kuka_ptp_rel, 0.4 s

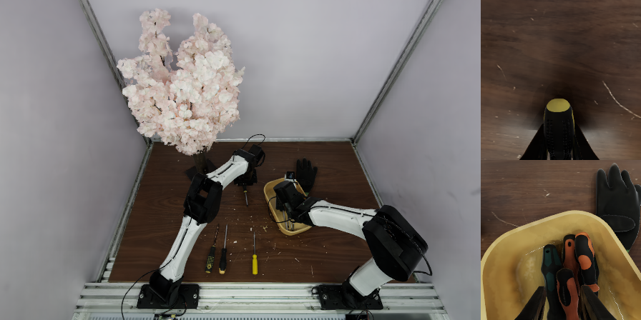R joints 38 93 49 -7 29 32, 354 -128 80, 70 -5 -71, -6 -100 1, 35. L joints -32 144 125 -59 -10 -37, 462 48 17, 23 4 -97, 9 -100 -2, 23. Camera -116 65 881, 64 0 -77, 0 -100 0

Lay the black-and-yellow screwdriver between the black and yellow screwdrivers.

R: PTP_REL {A1 -3.33, A2 -0.78, A3 8.36, A4 -15.39, A5 -6.60, A6 -0.69}
R: GRIP(34.8)
L: PTP_REL {A1 0.14, A2 -3.70, A3 2.30, A4 -5.25, A5 2.14, A6 7.16}
L: GRIP(12.2)
